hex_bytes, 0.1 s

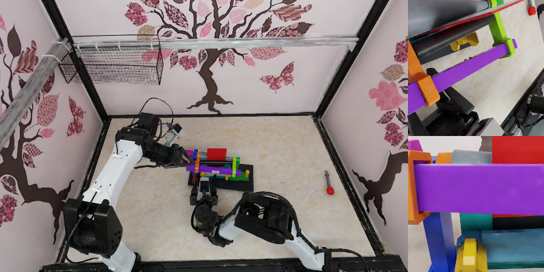R -4 809 437, 0 0 100, 100 3 0, 47. L -59 661 428, 77 64 7, 62 -71 -33, 33. Camera 894, 0 77 64, 100 0 0

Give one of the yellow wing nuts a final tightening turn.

7FF80A8237E480380F7A7800800800800800800A20
